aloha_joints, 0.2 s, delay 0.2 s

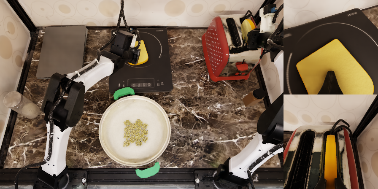R joints -19 111 96 -24 -19 -14, 536 -447 210, 80 5 -60, 5 -100 -1, 11. L joints -29 133 101 -11 -2 -4, 554 32 73, 66 -29 -69, -38 -92 3, 0. Camera -6 -8 847, 40 0 -92, 0 -100 -1
[-0.512, 2.319, 1.759, -0.187, -0.041, -0.079, 0.00, -0.337, 1.944, 1.669, -0.413, -0.330, -0.245, 0.12]

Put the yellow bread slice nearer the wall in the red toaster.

[-0.484, 2.311, 1.721, -0.143, -0.064, -0.064, 0.00, -0.333, 1.918, 1.632, -0.380, -0.313, -0.245, 0.11]
